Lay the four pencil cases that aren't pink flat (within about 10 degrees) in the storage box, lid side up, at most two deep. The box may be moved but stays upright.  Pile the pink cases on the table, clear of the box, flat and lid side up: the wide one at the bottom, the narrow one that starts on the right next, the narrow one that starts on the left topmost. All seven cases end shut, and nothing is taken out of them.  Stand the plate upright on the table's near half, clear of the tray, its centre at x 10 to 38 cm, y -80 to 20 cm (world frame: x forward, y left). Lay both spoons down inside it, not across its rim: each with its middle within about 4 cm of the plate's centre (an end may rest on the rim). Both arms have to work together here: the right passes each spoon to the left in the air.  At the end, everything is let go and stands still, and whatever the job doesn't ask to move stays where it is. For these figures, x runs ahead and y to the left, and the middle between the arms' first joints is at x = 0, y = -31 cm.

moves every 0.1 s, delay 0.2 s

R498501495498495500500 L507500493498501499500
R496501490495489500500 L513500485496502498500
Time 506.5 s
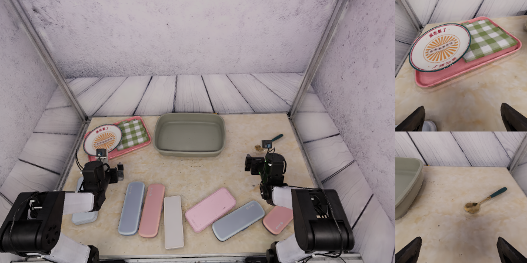C549 R569700382502543590600499498090 L407706375483549585599512513090

R494502484492482500500 L521500476494503497500
R491500480491478499500 L524500469493502496500
R487502478490474499500 L524503466491501495500
R483503477489471498500 L522507463489500496500
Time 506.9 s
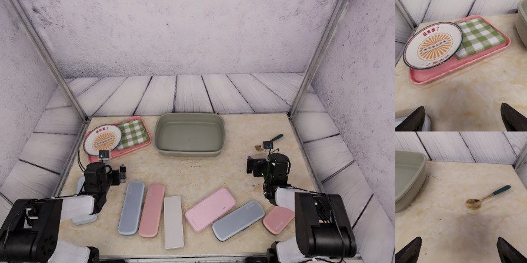C549 R570700379495548588600499506090 L412704371488551585599510508090

R483502477489470498500 L520509462487499496500
R482500476489470498500 L519511461486499497500
R482500475490470497500 L518512460486499497500
R482501473490470497500 L517512460486498498500
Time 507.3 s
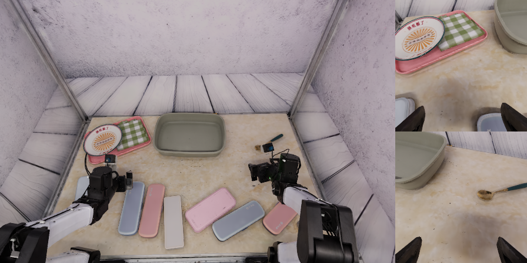C549 R568702373477557579596498529090 L423702362496557582600505501090

R483501472490470496500 L516512460486498499500
R484501471490471496500 L515512461486497499500
R484503470490471496500 L510509467488496500500
R484506468489471496500 L507505473490496500500
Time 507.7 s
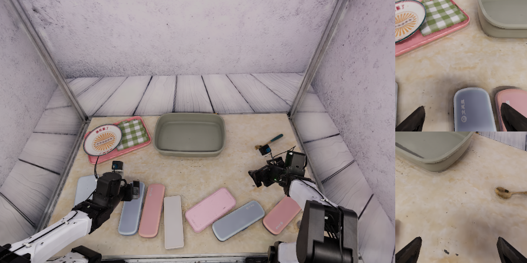C549 R566701368462566565585497552090 L433703352502565576600501496090

R485507466488471496500 L500500485494495500500
R485505466489471495500 L496497493498494501500
R486503466490472495500 L494495498500495501500
R486503465490472495500 L495494500501496501500
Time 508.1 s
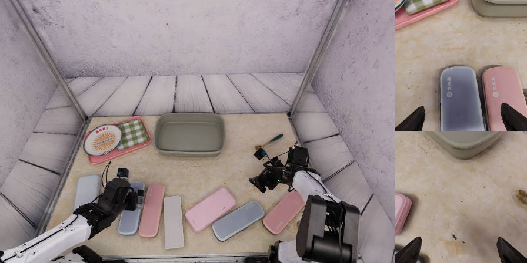C549 R564702361453574548569496573090 L437706344504572569600500495090

R487504465490472494500 L496493502501496501500
R489504465490472493500 L496493502502497501500
R489504465491472492500 L497494502502498501500
R490504465491472491500 L498496501
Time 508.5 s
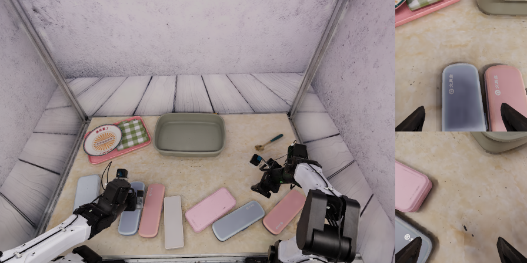C549 R562703356450580534551496586090 L436707343502573568600500497090

R491504465492473490500 L499498501
R492503465492473490500
R493503465493473489500
R494501466493474489500
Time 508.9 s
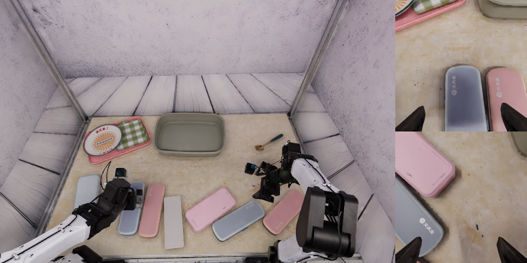C549 R559704348452587516523495597090 L435705343500572569600501499090

R495500466494474489500
R496499467496474489500
R496497467497474489500
R497497467498475489500
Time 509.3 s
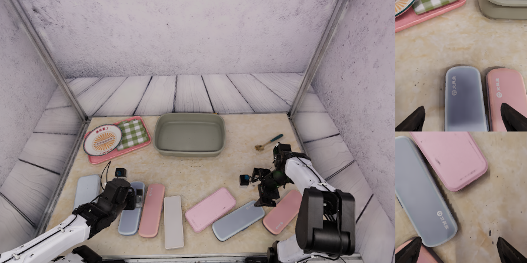C549 R557706341461592502497497600090 L435705343500572569600501499090

R498499470496482492500
R500501470495484493500
R500502472495486494500
R499501472495486494500
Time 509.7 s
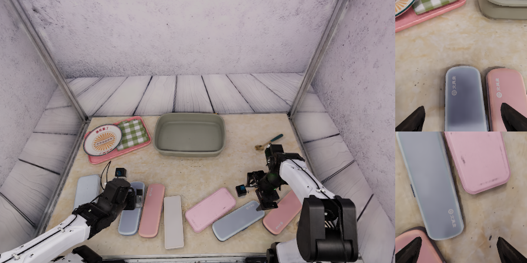C549 R556705337470595498475494597090 L435705343500572569600501499090

R499500473495488494500
R499500475495489495500
R500500474495489495500
R500500474495489495500
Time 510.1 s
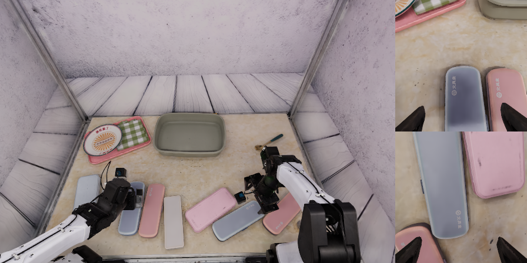C549 R555706334476597496463494593090 L435705343500572569600501499090

R501500477495492496500
R501500480494495497500
R502500482493497498500
R501500482493498499500
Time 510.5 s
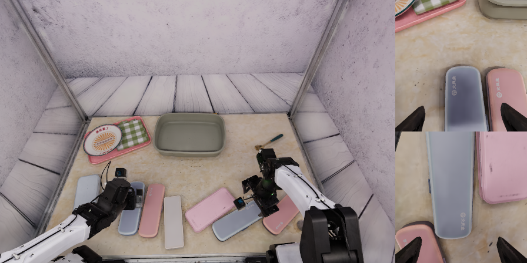C549 R555706331480598496455495589090 L435705343500572569600501499090

R501500483493498499500
R501500483493498499500
R501500485494499499500
R501500488496499500500
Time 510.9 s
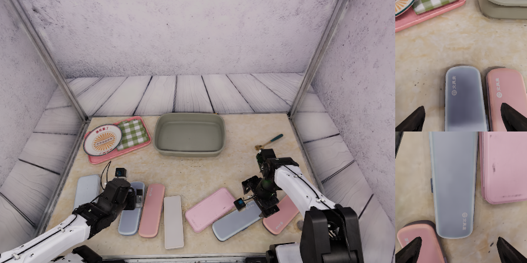C549 R555706330481598495454496589090 L435705343500572569600501499090

R500499492
R500499497
hold
hold
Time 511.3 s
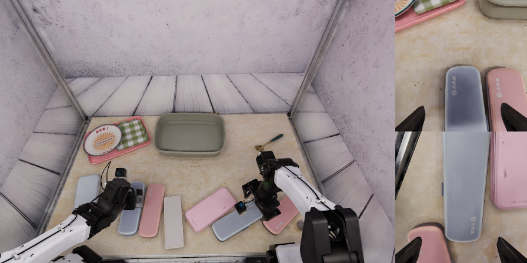C549 R555706327482598490453500588090 L435705343500572569600501499090

hold
L500507507
L499513514
L500519521500499500500
L500519525
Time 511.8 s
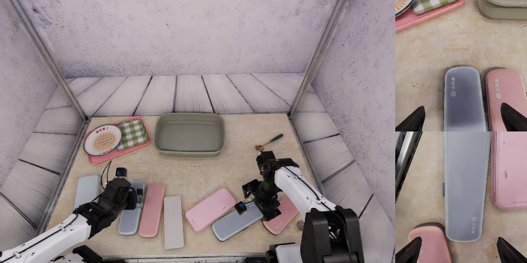C549 R555706327482598490453500588090 L436706344500572569600501499090

L501520522
L500519519503500498500
L499518510504501498500
L497520501503501498500
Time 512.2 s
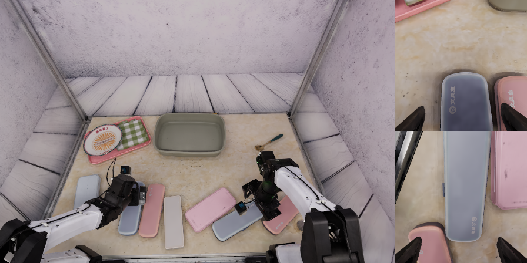C549 R555706327482598490453500588090 L435714350498574567600502500090

L497517496
L497512498
L497515498
L495523495
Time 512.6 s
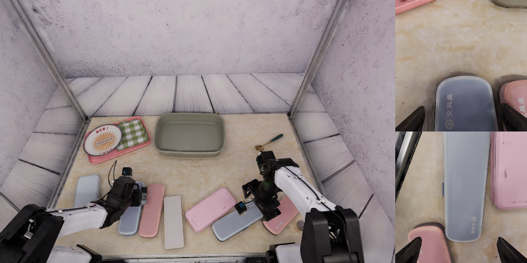C549 R555706327482598490453500588090 L436719352500573569600501499090

L494522492499499501460
L494513494500499501460
L496507494499499500460
L495507493499499500460
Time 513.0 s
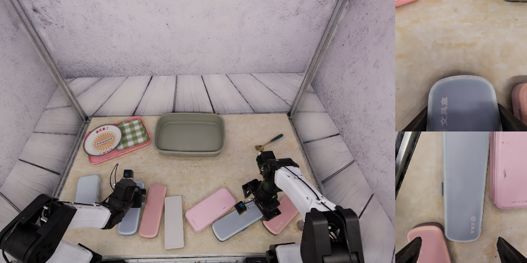C549 R555706327482598491453500588090 L436723353500572570600501499074

L495507493499499500460
L495507493
L495507493
L495494496497499501490
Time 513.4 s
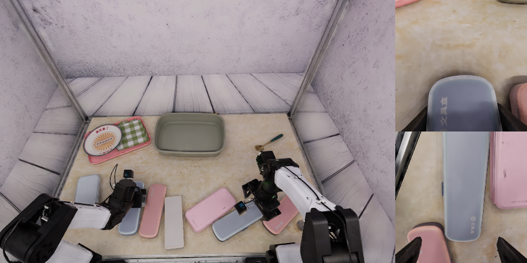C549 R555706327482598491453500588090 L436723353501571571600500499074

L495480499497499502490
L500470506497500502490
L508462518500501501490
L514466527501501501490
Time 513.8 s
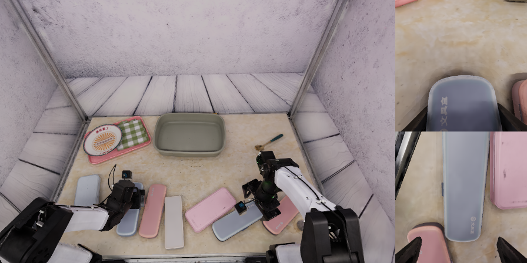C549 R555706327482598491453500588090 L435721352500572570600500500074

L515474528500502501490
L517477530501502502490
L518478531501503502490
L520475533502503501490
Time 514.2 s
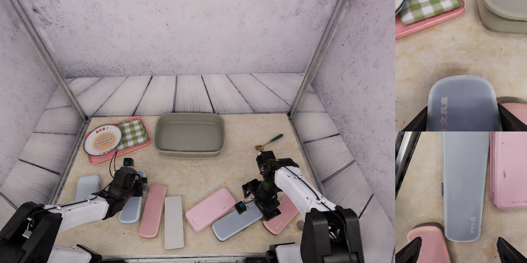C549 R555706327482598491453500588090 L438712359501570572600499500074

L521473534503503501490
L522473535503503501490
L522474534503503501490
L522474534503503501490
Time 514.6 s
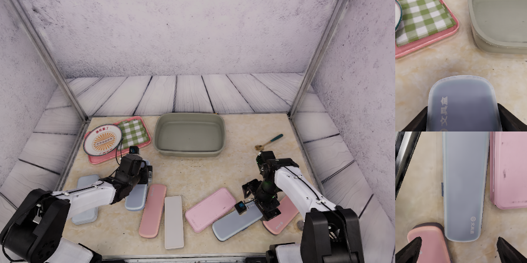C549 R555706327482598491453500588090 L443706372501569573600499499074

L522474534504503501490
L523475534504504501490
L523476535504504502490
L524477536504504502490
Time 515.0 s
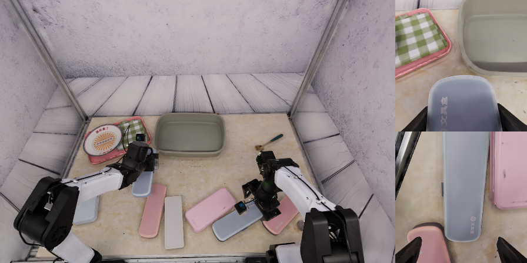C549 R555706327482598491453500588090 L449700383503566575600499497074

L525478536504504501490
L525479536504503501490
L524480536504503501490
L525481536504504501490
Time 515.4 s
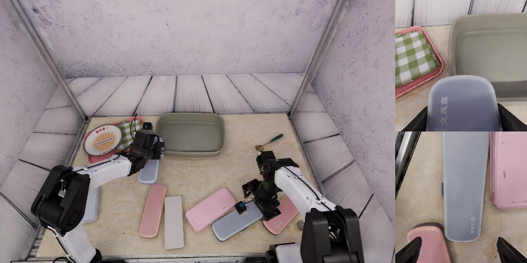C549 R555706327482598491453500588090 L455696395504564577600500495074

L525482536504504501490
L525483536504504501490
L526485536504504501490
L527486536504504500490
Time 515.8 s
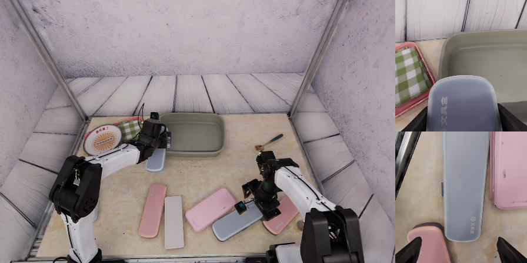C549 R555706327482598491453500588090 L461693408505561579600500494074

L527488536504504500490
L528489535504504500490
L528489535504505501490
L528490535504505501490
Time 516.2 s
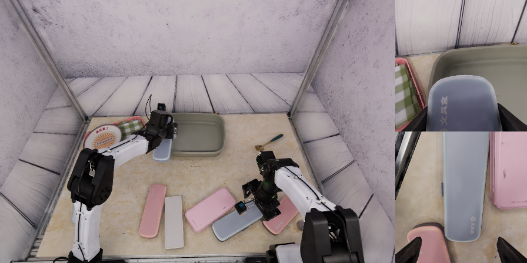C549 R555706327482598491453500588090 L467692420506558582600500492074

L527490532503505501490
L521491522502504500490
L519492517501504501490
L517491514501503501490
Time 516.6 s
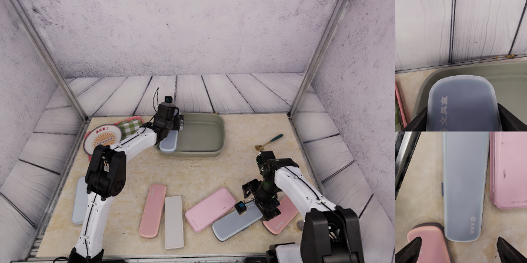C549 R555706327482598490453500588090 L473692433508554584600500490074

L518490515502503500490
L516492511501503500490
L513493507501503501490
L513493505501503501490
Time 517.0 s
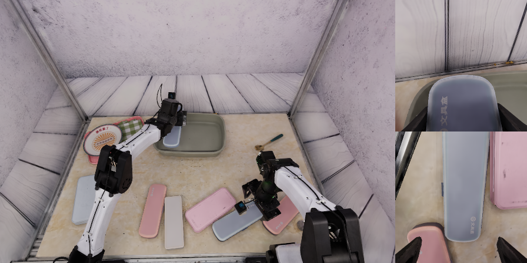C549 R555706327482598491453500588090 L477692439509553584599500490074

L513492505501503501490
L513491506502503500490
L513491506502503500490
L512491505501503500490
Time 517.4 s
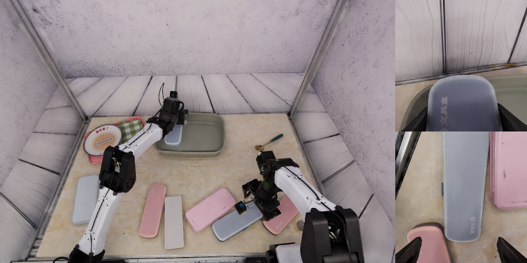C549 R555706327482598491453500588090 L478692442509553585599500489074

L512491504501503500490
L510491501501503501490
L508492498500503501490
L508492498501503501490
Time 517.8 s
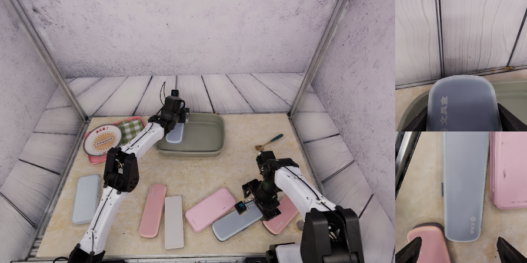C549 R555706327482598490453500588090 L479692444510552585599500489074

L509490498501503500490
L509490499502503500490
L508490499
L506494499
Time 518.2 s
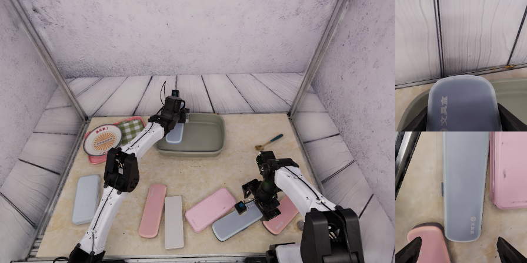C549 R555706327482598490453500588090 L480692444510553584599501488074

L503496500
L500497500
L499498501
hold
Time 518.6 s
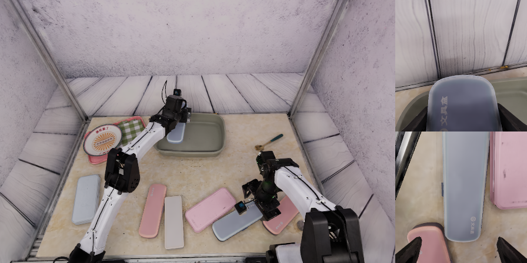C549 R555706327482598490453500588090 L482691443512552585599501486074

hold
L498499500
hold
R497508500499500501500 L500509499497499500490
R495516501498501502500 L501519499494499501490
R490526503498501503500 L501534499492499501490
R487532505498501504500 L500549497490499501490
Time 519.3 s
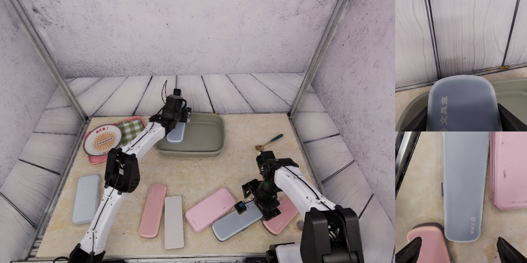C549 R555706327482598490453500588090 L482691443512552585599501486074

R486528507500501504500 L499551495489499501490
R490523508502501503500 L498552496491499501490
R494520507503501502500 L498552496492499500490
R497518505503501502500 L499549497494498500490
